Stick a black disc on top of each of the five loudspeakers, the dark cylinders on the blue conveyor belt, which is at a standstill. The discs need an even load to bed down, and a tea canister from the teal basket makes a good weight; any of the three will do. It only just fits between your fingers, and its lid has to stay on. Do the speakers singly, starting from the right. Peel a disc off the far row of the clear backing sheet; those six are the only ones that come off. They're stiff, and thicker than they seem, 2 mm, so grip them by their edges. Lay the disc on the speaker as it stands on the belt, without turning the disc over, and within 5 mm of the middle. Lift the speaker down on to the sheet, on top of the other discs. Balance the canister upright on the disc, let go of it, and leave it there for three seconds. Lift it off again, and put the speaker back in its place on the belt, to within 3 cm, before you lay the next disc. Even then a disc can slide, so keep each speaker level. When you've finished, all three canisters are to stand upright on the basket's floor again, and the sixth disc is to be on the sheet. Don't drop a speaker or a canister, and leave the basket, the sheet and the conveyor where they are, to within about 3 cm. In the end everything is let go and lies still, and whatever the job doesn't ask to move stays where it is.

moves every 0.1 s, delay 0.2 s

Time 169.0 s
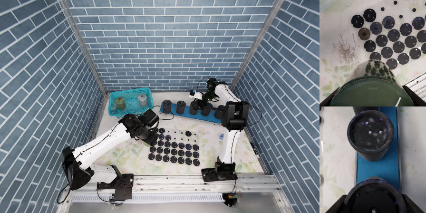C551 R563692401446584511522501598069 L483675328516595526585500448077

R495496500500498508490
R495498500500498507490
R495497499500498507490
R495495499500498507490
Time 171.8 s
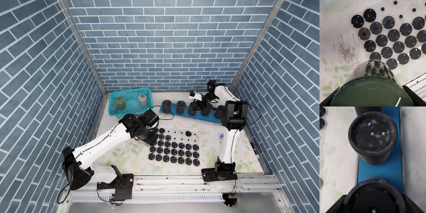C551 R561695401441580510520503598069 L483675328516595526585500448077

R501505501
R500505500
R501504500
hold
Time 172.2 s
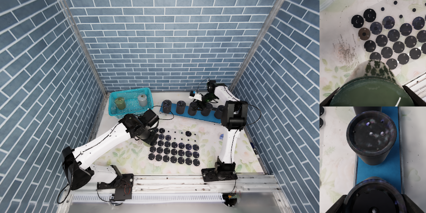C551 R561695401441580510520502598069 L483675328516595526585500448077

hold
hold
R500501500500500500516
R500501500500500500516
R501501500500500500512
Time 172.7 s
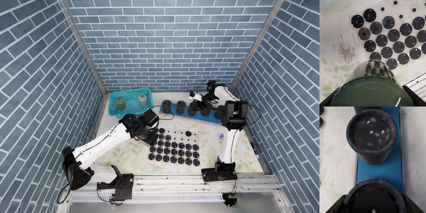C551 R561695401441580510520502598072 L483675328516595526585500448077

R501501498
R501502498
R500502498
R500490497502500500500
R500479497505500500500
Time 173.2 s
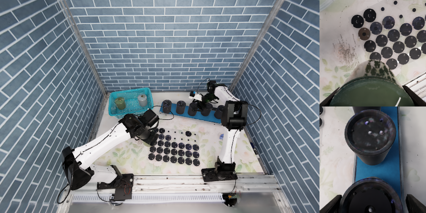C551 R561696402440580511520501598084 L483675328516595526585500448077

R499459496511500500500
R499437496517500500500
R487437491517500501500
R476448485513500501500
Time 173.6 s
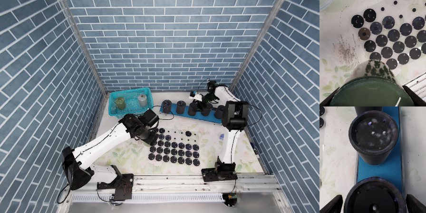C551 R561690400440579514520497598084 L483675328516595526585500448077

R470468482507500502500
R461485480502501503500
R460492481500502503500
R460492481500503504500
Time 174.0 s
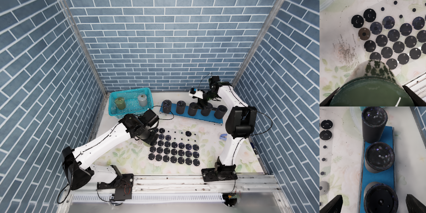C551 R554679394439576521518488598084 L483675328516595526585500448077

R472488491502503503500
R472487492502504503500
R469488490502504503500
R463491483501503503500
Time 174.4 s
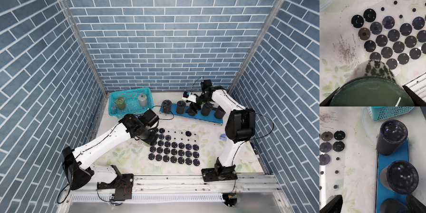C551 R543680388437575518518492598084 L483675328516595526585500448077

R471489488502503502500
R473490491503504502500
R471492491502505502500
R466496487501505502500
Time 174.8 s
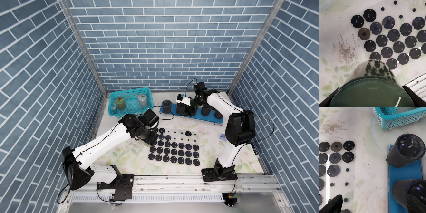C551 R532680381434574514516495599084 L483675328516595526585500448077

R472493491502504502500
R473495493503505502500
R473498494503505503500
R469501491503505503500
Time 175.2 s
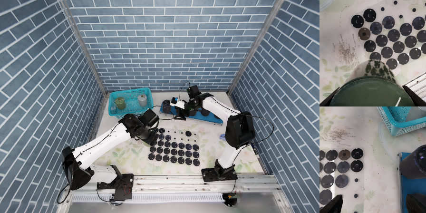C551 R523683375433573511516499599084 L483675328516595526585500448077

R465506489503504503469
R466510492504505504469
R475506498505506504484
R478510502505506504500
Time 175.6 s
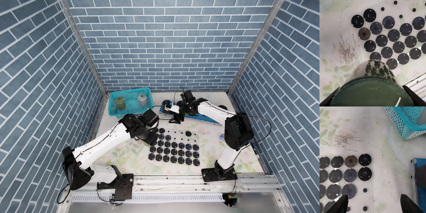C551 R513689368432573508516503599054 L483675328516595526585500448077

R478515504505505504500
R482512506505505503500
R481520504504504502500
R480526504504504502500
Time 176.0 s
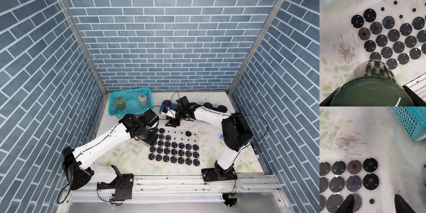C551 R508696365431571509517504598054 L483675328516595526585500448077

R483521505504504502500
R486522505504504502500
R488518509505504502500
R489513510505504502500
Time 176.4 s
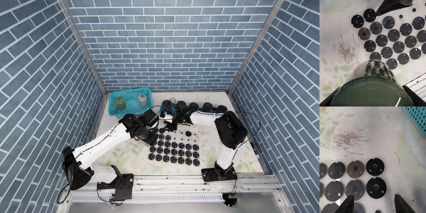C551 R505705363431571508517505598054 L483675328516595526585500448077

R490514509504503502500
R492512508504503502500
R493512508504503501500
R493511507504503501500
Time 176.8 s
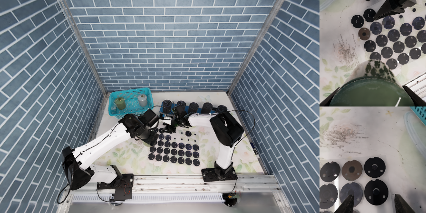C551 R503711363430571510518504598054 L483675328516595526585500448077

R493506507504503501500
R494505506504503501500
R494505507504503501500
R495507506503502500500
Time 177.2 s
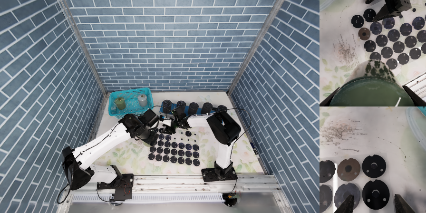C551 R503714363430570510518504598054 L483675328516595526585500448077

R495509506503502500500
R496506506503502500500
R496503506503502500500
R496500506504502501500
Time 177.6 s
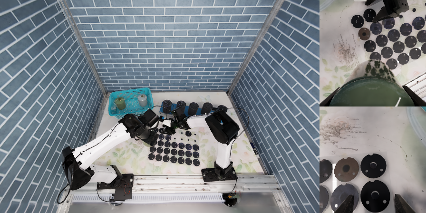C551 R503717363430570510518504598054 L483675328516595526585500448077

R496500506504502501500
R496500505503502500500
R496499505503502500500
R496499505502502500500
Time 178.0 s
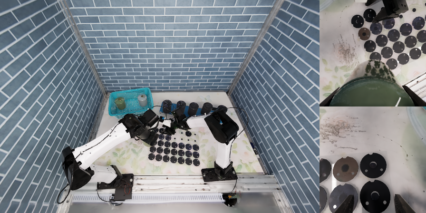C551 R503717364429570511518504598054 L483675328516595526585500448077

R497499504
R498499503
R499499502
R499498501
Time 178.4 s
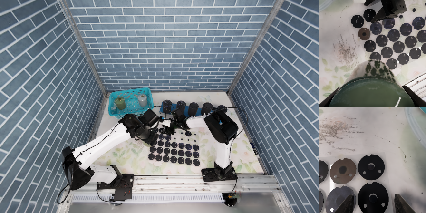C551 R502717364430570513520502598054 L483675328516595526585500448077

R499498501
hold
hold
hold
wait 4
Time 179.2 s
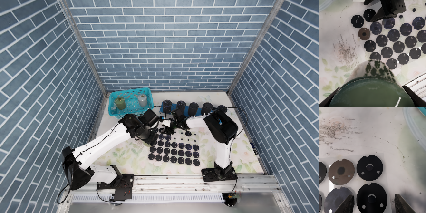C551 R502717365430570513520502598054 L483675328516595526585500448077

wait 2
R499503498
R498506497
R497509497
R498508498
R499508499
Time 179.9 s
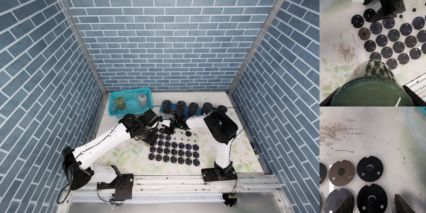C551 R501717364430570513520502598054 L483675328516595526585500448077

R500508500
R500507500
R501507499
R502505498
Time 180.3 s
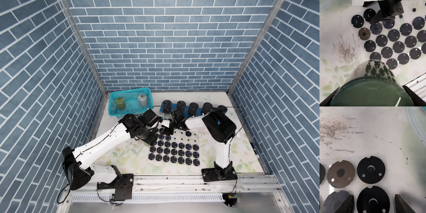C551 R501719364429570513520502598054 L483675328516595526585500448077

R502504498
R502505498
R502505498
R502505497
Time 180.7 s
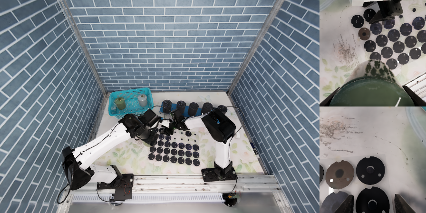C551 R501719365429569513520502598054 L483675328516595526585500448077

R502505498
R502503499
hold
hold
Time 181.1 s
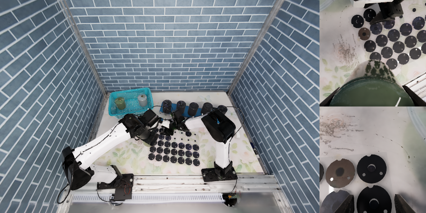C551 R501720364429569513520502598054 L483675328516595526585500448077

hold
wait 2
R501501500500500500483
R501501499500500500483
R501501499500500500492
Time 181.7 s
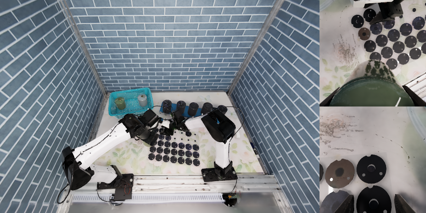C551 R501720364429569513520501598045 L483675328516595526585500448077

R501501499500500499494
R501501499500500499494
R501501499500500499494
R500490501502500501504
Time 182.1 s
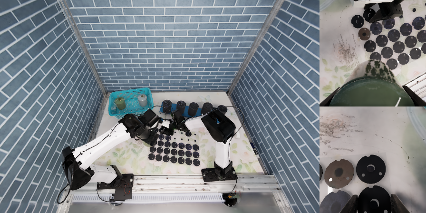C551 R501720364429569514520501598044 L483675328516595526585500448077

R498479503504500503500
R499465505505500503500
R500450507506500504500
R501441510505500504500
R501438512504500504500
R502441513503500502500
R506445510501499501500
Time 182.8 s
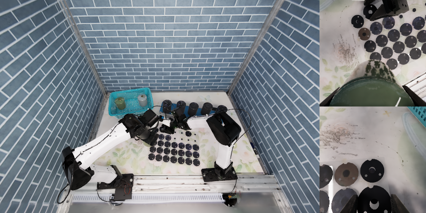C551 R501709365428568516521499598044 L483675328516595526585500448077

R508448507
R510448506499498500500
R513449509
R516448511499497501500
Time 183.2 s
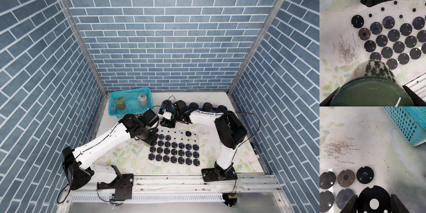C551 R504697369430570516523500597044 L483675328516595526585500448077

R522453516500496502500
R525457518500496502500
R519467512500495502500
R519476513500495502500
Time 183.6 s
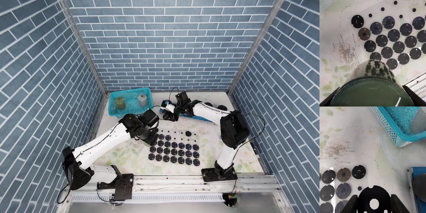C551 R510686376431571517524501597044 L483675328516595526585500448077

R521485516499495501500
R523489521499495502500
R528490527500496502500
R527490527500495503500
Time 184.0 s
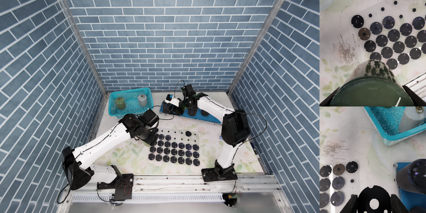C551 R518682384432571516524501597044 L483675328516595526585500448077

R526490526501494503500
R516490516501494504500
R517491515501494504500
R518491518501494504500
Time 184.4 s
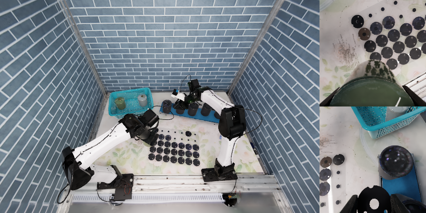C551 R528682394432572516525502597044 L483675328516595526585500448077

R520491523501495504500
R517492518501496504500
R513498509500496503500
R506502504500495504500
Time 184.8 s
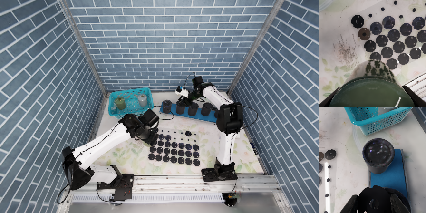C551 R535683402432571516524502597044 L483675328516595526585500448077

R504503505501495504500
R503503506502496504500
R504499507502497504500
R502495506503497504500
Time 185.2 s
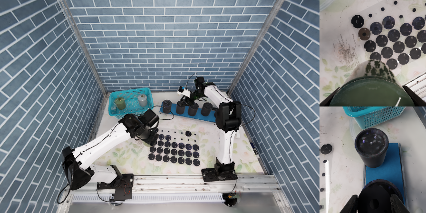C551 R538688403432572513522504597044 L483675328516595526585500448077

R499494505503497505500
R498495503503497505500
R497497503503498505500
R498500503502498504500
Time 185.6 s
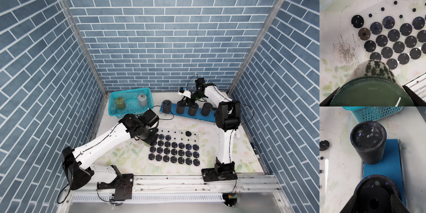C551 R539689404432572513522503598044 L483675328516595526585500448077

R498501501502498504500
R498498501502498504500
R498497501501498504500
R499495501501498504500
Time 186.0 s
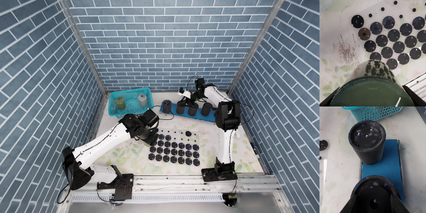C551 R539691405431571513521502598044 L483675328516595526585500448077

R499495500501498503500
R499495500501499503500
R499496500
R498497500
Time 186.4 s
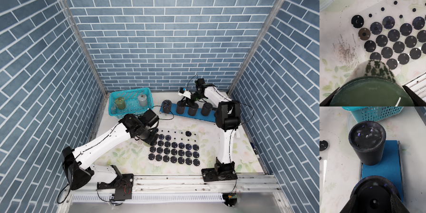C551 R539690405430570513521502598044 L483675328516595526585500448077

R499497500
hold
hold
hold
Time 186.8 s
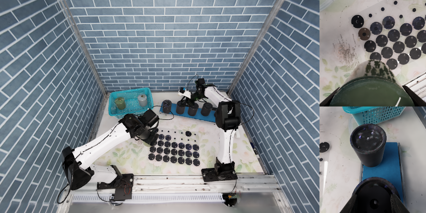C551 R538690405429569513520503598044 L483675328516595526585500448077

R500499501500500500540
R500499501500500500540
R500499501500500500524
R500499500
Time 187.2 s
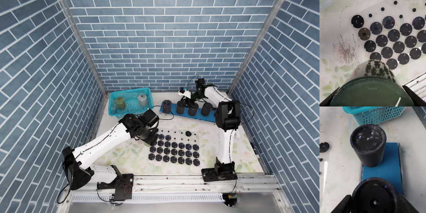C551 R538690405429569513520502598082 L483675328516595526585500448077

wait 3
R500502501500500497500
R500506501499500495500
R500510501499500492500
R501515500498500490500
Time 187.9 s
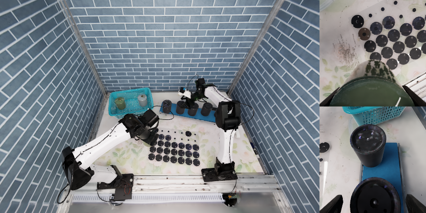C551 R538689405429569513520502598083 L483675328516595526585500448077

R502516499497500491500
R500516498497500490500
R499516498497500490500
R499514498498500491500
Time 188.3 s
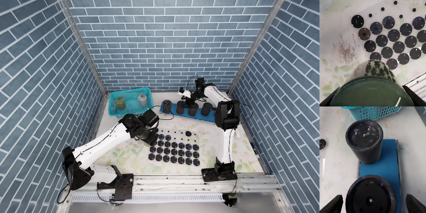C551 R539691406433573513521502598083 L483675328516595526585500448077

R499514498498500491500
R500513498498500491500
R500511498498500492500
R500509498498500494500
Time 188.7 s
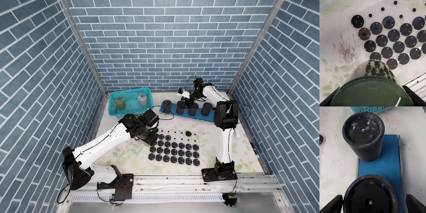C551 R539693406437577512521502598083 L483675328516595526585500448077

R500508497498500495500
R499508498499500496500
R499508498499500496500
R499507498499500497500
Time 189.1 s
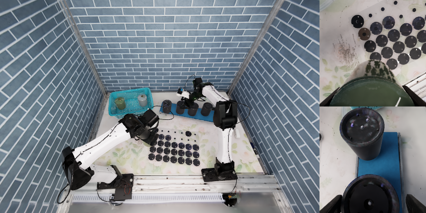C551 R539694406439578512521502598083 L483675328516595526585500448077

R500505498
R500503499
hold
hold
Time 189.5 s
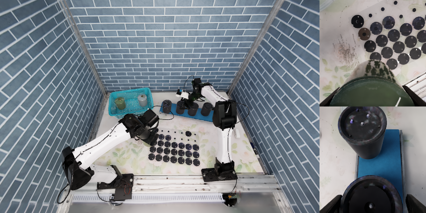C551 R539695406441580511521501598083 L483675328516595526585500448077

hold
hold
R500500500500500500474
R500500499500500500474
R500500500500500500486
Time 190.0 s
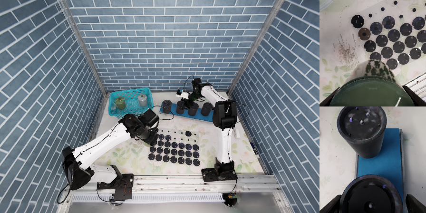C551 R539695406441580511521502598071 L483675328516595526585500448077

R500500500500500500489
R500500500500500500489
R500500500500500500489
R500493500
R500485500
R499470495
R497455489501502501490
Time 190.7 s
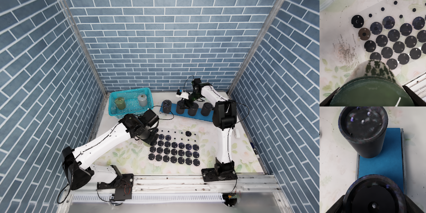C551 R539695405442581510521502598069 L483675328516595526585500448077

R493458475502504502490
R491462464503506502490
R492464468505505503490
R491466472508506504490
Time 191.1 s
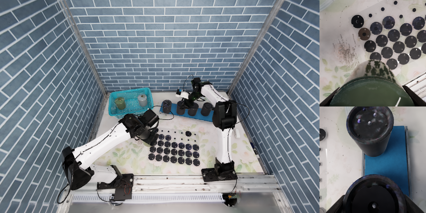C551 R539693398444583506523508597069 L483675328516595526585500448077

R490471477510508504490
R492478473508509504490
R489475471508509504490
R488473473510509505490
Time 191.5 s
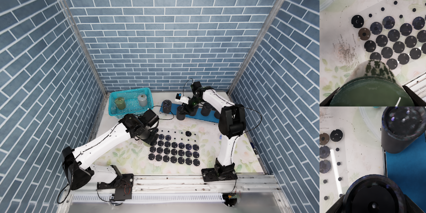C551 R537691384446584508528509596069 L483675328516595526585500448077

R489474471510510504490
R491475482510508505490
R491477483509509505490
R491479481509510505490
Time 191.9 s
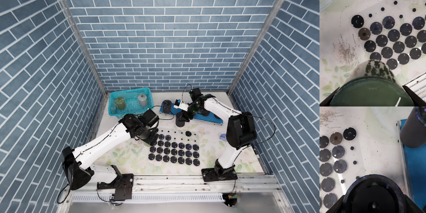C551 R534690371447584512534508594069 L483675328516595526585500448077

R490481472509510504490
R490478480508508505490
R490477483509509506490
R490479482509510506490
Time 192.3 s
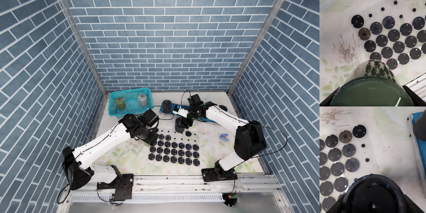C551 R532690359449585516539506592069 L483675328516595526585500448077

R490482472508511505490
R491480480508509505490
R491481483508510506490
R491485483508512506490
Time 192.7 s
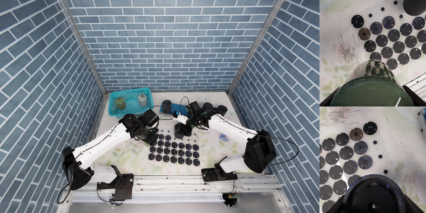C551 R529689347451585519544505590069 L483675328516595526585500448077

R491488479508511506490
R491490481507510506490
R492490491508511507490
R492489500508510507490
